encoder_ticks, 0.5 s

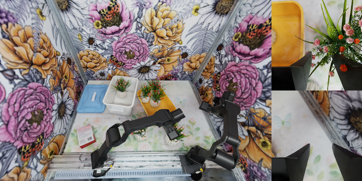R joints -31 72 66 -55 0 0, 259 -465 190, 42 -27 -87, -52 -85 1, 43. L joints -71 117 108 -57 -8 0, 182 -150 147, 27 -34 -90, -92 -38 -13, 38. Camera -141 89 882, 65 -3 -76, -2 -100 2
1691,2862,2803,1424,2051,2044,43,1240,3383,3282,1397,1957,2047,38

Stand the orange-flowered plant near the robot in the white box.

1691,2862,2803,1424,2051,2044,43,1202,3421,3327,1390,1952,2059,38
